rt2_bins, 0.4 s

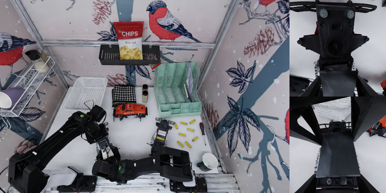R 149 157 109, 77 44 -46, 48 -88 -4, 62. L 207 190 139, 9 -11 -99, 49 -86 14, 54. Camera -117 -41 903, 64 -2 -77, 1 -100 3

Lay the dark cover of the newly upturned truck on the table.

0 128 128 128 128 128 128 195 128 128 128 129 128 128 217
